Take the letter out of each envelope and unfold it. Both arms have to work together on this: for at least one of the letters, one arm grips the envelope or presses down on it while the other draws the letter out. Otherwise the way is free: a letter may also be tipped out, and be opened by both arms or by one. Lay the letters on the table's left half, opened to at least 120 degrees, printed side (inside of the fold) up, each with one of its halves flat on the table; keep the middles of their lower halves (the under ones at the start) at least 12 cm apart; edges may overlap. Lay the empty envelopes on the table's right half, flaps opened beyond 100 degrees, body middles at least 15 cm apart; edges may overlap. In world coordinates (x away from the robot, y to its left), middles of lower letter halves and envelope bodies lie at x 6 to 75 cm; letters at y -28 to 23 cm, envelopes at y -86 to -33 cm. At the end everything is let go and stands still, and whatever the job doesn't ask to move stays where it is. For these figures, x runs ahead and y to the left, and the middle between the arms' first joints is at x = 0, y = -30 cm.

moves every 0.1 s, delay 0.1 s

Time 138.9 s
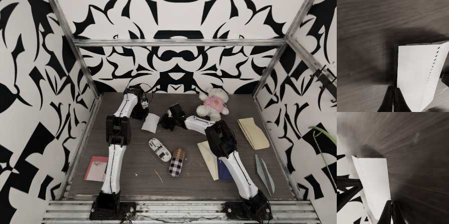C551 R488723407429566525562575478000 L464719412518598499596482478000

R500503499 L496504501
R500503499 L497504500
R500503499 L500504500
R500503499 L502504499
R500503499 L503502499
R500503499 L502501500
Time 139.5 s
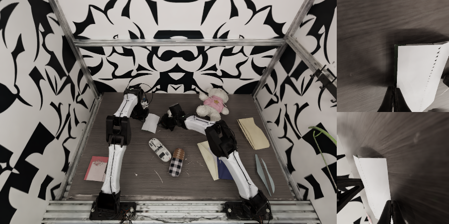C551 R488723407429566525562575478000 L464720412518598499596483478000

R500503499 L503499500
R500503499 L503499500
R500503499 L503499500
R500504499 L503499500
R500503499 L503499500
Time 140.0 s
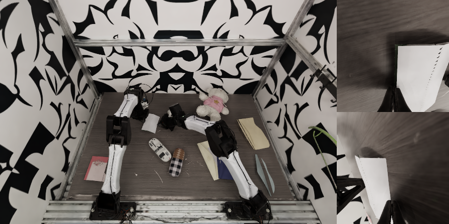C551 R488723407429566525562575478000 L464721412517599499596483479000

R500503499 L502498500
R500503499 L502498500
R500503499 L503498500
R500503499 L503499500
R500503499 L502499500
R500503499 L502499500
R500504499 L502499500
R500503499 L502498500
R500503499 L502499500
R500503499 L502499500
R500504498 L502499500
R500503499 L502498500
R500503499 L502498500
R500503499 L502498500
R500503499 L502498500
R500503499 L502498500
R500503499 L502498500
R500504498 L502499500
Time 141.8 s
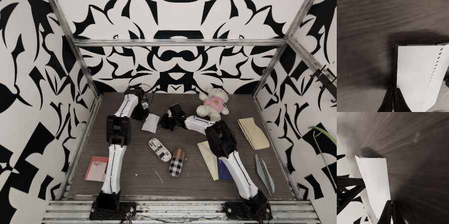C551 R488723407429566525562575478000 L464721412516599499596484479000

R500504499
R500504499
R500503499 L492499502
R500503499 L485499503
R500503499 L482499504
R500503499 L477500505
R500503499 L473502506
R500503499 L472506505
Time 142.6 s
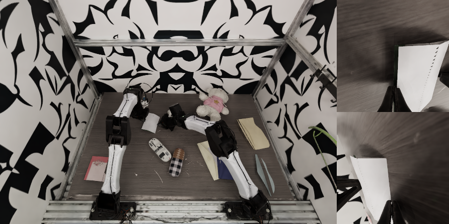C551 R488723407429566525562575478000 L464718413519598500596481478000

R500503499 L472511503498498504500
R500503499 L471516501497498505500
R500503499 L469517501497498506500
R500503499 L468518501497498507500
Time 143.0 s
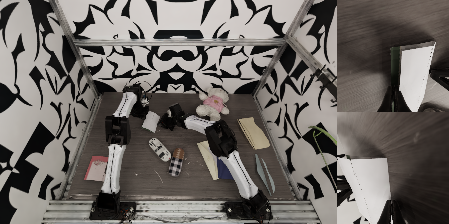C551 R488723407429566525562575478000 L466716413523597501594478476000

R500503499 L470519501497497507500
R500503499 L474518500497497507500
R500503498 L484515498498498507500
R500503499 L494512497499500506500
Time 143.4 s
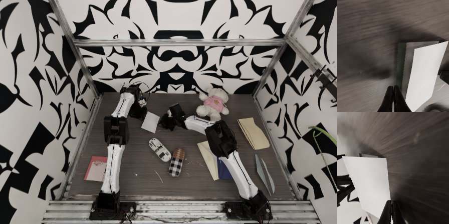C551 R488723407429566525562575478000 L462718414522597500595478478000

R500503499 L497511497499500506500
R500503499 L499506500500499506500
R501503498 L497502503502499506500
R501503499 L494502504502499505500
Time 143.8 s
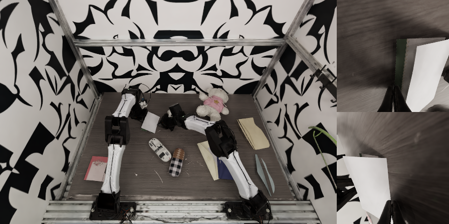C551 R488723407429566525562575478000 L463720412522598497595478478000

R501503498 L491502504502498505500
R501503499 L490502504502498505500
R501503499 L490502503501498505500
R501503499 L490501503501498505500
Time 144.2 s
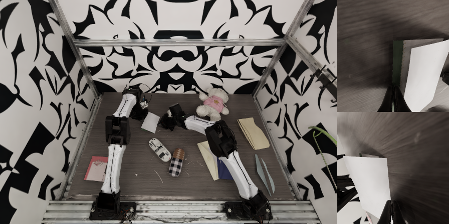C551 R488723407429566525562575478000 L464721412521598498595479477000

R501503498 L491501503501498505500
R501503499 L494500502501499504500
R501503499 L496500502
R501503499 L498499501
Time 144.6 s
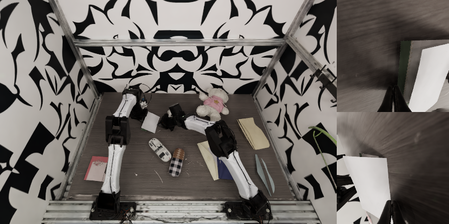C551 R488723407429566525562575478000 L462721412518598499596483478000

R501503499
R501503499
R501503499
R501503499
R501503499 L497497501501501491500
R501503499 L494495501502502483500
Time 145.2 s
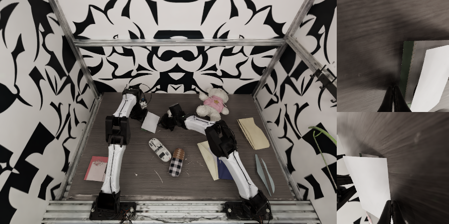C551 R488723407429566525562575478000 L461721413517599499596483478000

R501503499 L494494501502503476500
R501503499 L493490502504503473500
R501503499 L498489503505505471500
R501503499 L505489501505506469500
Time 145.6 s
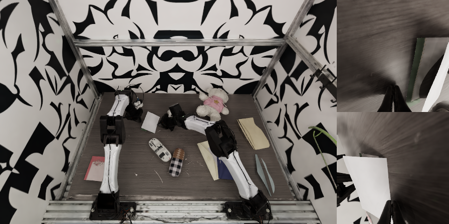C551 R488723407429566525562575478000 L457722413535594499592466480000

R501503499 L509489501506507469500
R501503499 L511493500505507468500
R501503498 L512499498502506474500
R500503498 L512505496499505480500
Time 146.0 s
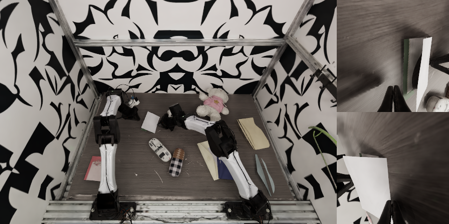C551 R488723407429566525562575478000 L456718414557582503580446474000

R501503499 L513508494496504487500
R501503499 L513507493495503491500
R501503498 L519506492494502494500
R501503499 L527506489493502495500
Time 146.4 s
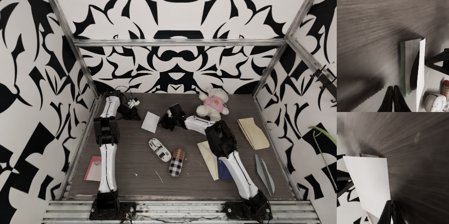C551 R488723407429566525562575478000 L457719415564577501574439473000

R501503499 L536507488491501497500
R501503499 L543507486490500499500
R501502499 L542504488491499502500
R501501498 L536500492493499504500
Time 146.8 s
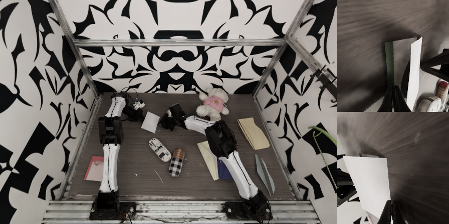C551 R488723407429566525562575478000 L467721411564576494574437476000

R501490499 L527499495495498507500
R501479498 L521500496496498509500
R508467497 L512500498498498510500
R515457497 L508501498500499509500
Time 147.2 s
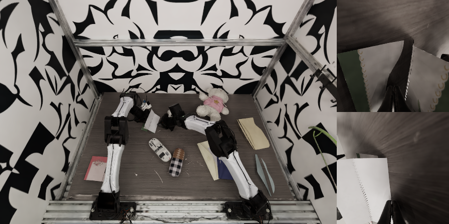C551 R488723407429566524562575477000 L476721409559580491578440481000

R514456498 L504501499501500507500
R519453500503501502500 L502501499501500506500
R519449505506501504500 L501501500500500505500
R521446507508501506500 L500502499500500504500
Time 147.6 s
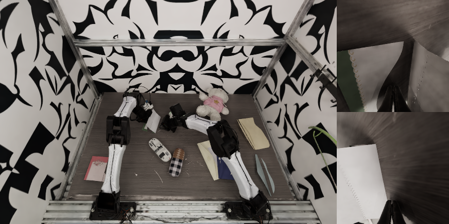C551 R492723402433572519566570473000 L477721409554584491581445481000

R519443513509501507500 L501502499501500504500
R515442515510501508500 L501502499501500503500
R509440515511500509500 L501502499501501503500
R507441513511500509500 L500502499
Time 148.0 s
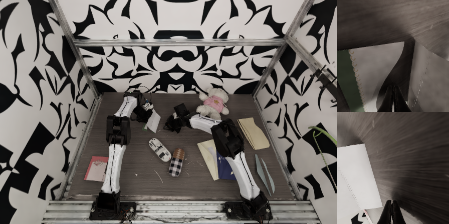C551 R498722400435573518567567470000 L477721409552585492583448481000

R506442513511499509500 L501502499
R507442514511500509500 L501502499500500502500
R507442515511500509500 L501502499
R506444515511500508500 L500502499
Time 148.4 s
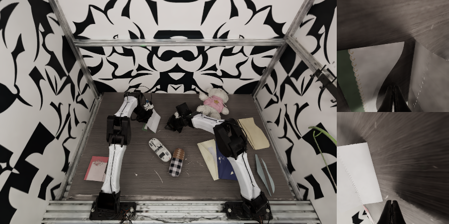C551 R500720400434573518567568470000 L477721409550586492584449481000

R503446515511500508500 L500502499
R501448514510500508500 L500502499
R500449514510500508500 L500502499
R500449514510500508500 L500502499
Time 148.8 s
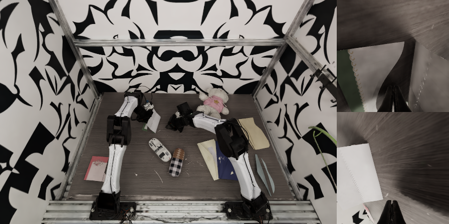C551 R501719400434573518567568470000 L477721409550587492584450480000

R500448515511500509500 L500502500
R499451514510500508500 L500502499
R498461511509500507500 L500502499
R497476507506499504500 L500502499
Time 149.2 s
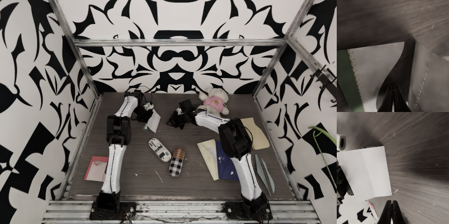C551 R502710402431569522564572474000 L477721409550587492584450480000

R497491503503499502500 L500502500
L500502499
L500502500
hold
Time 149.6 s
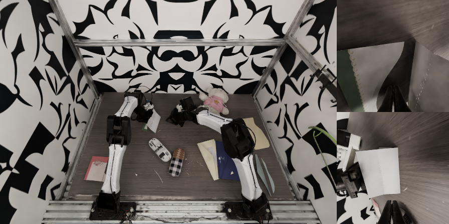C551 R501705403429566524562575477000 L477721409550587492584450480000

R499502501 L500502500
R499502501 L500502499
L500502499
L500502500
L500502499
hold
R500502501 L500502499
R500503500 L500502500
R500504499
R500504499
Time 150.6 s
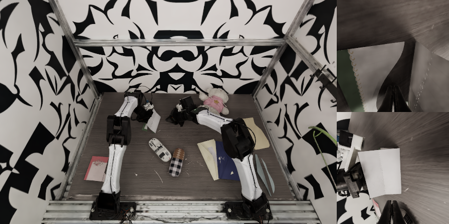C551 R501705404429566525562575478000 L477721409550587492584450480000

R501504499
R501504500
R501504499
R511496492499500498532 L504500499500500503540
R522488485499499497532 L508498498500500506540
R530482480499499496521 L507499499500500510540
R537470477499498496500 L499506500500499514532
